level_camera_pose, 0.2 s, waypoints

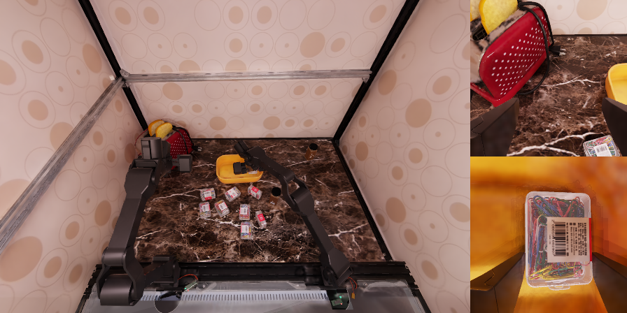R 87 848 619, 12 91 40, 99 -15 6, 47. L -250 586 477, -1 62 78, 100 2 0, 63. Camera 876, 0 77 64, 100 1 0
R522712405512591540599485506047 L437646369499562578600502500063

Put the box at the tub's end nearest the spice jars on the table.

R522708404511591541599485506033
